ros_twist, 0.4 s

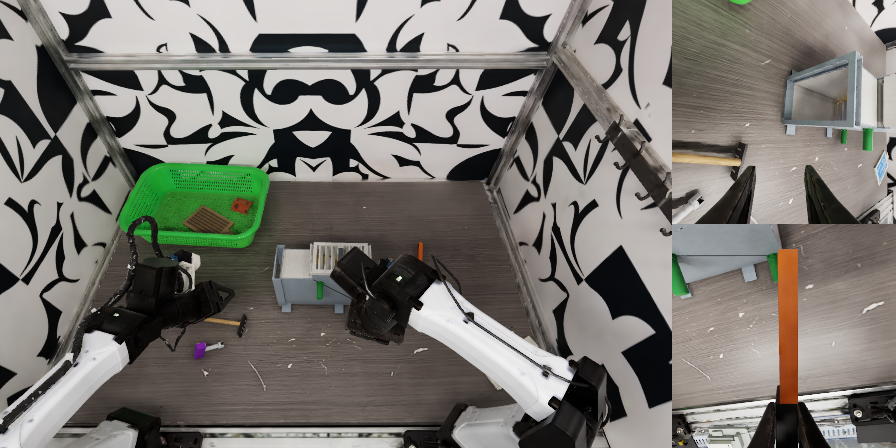R 180 -129 186, 17 8 -98, -23 -97 -12, 13. L 274 176 136, 55 -48 -69, 7 -79 61, 34. Camera -108 -57 884, 62 -1 -79, -1 -100 1

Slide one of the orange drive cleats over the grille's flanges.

right_twist: {linear: {x: 0.006, y: -0.017, z: -0.046}, angular: {x: -0.23, y: -0.13, z: 0.27}}
right_gripper: {position: 0.000}
left_twist: {linear: {x: 0.000, y: 0.000, z: 0.000}, angular: {x: 0.00, y: 0.00, z: 0.00}}
left_gripper: {position: 0.034}
